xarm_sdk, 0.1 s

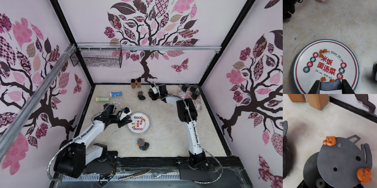R 567 -28 29, 57 52 -63, 65 -76 -4, 55. L 233 143 134, 31 -79 -53, -92 -40 6, 29. Camera -145 37 903, 63 4 -78, 7 -100 1
right.set_servo_cartesian([567.3, -28.2, 29.4, -176.8, -50.9, 38.2])
right.set_gripper_position(501)
left.set_servo_cartesian([233.4, 142.9, 133.8, 174.0, -57.5, -61.5])
left.set_gripper_position(268)

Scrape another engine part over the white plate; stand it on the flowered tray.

right.set_servo_cartesian([573.9, -28.2, 89.4, -179.4, -54.9, 40.4])
right.set_gripper_position(129)
left.set_servo_cartesian([233.6, 142.9, 133.9, 174.2, -57.6, -61.6])
left.set_gripper_position(0)
